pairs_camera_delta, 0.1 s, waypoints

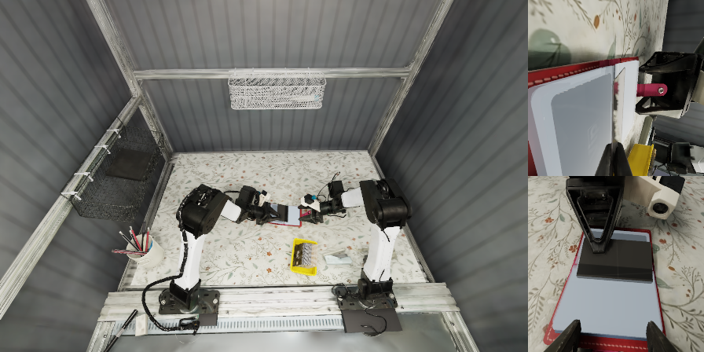R 168 168 972, -87 26 42, 6 -79 61, 53. L 65 181 962, 91 23 34, 42 -57 -71, 4. Camera 876, -1 -64 -77

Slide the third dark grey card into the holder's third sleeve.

R: position x=+2 y=+11 z=+3 rotation rx=-3.3 ry=+2.0 rz=-1.0 grip=-1 | L: position x=+5 y=+0 z=-2 rotation rx=+0.0 ry=+0.5 rz=+0.6 grip=-1
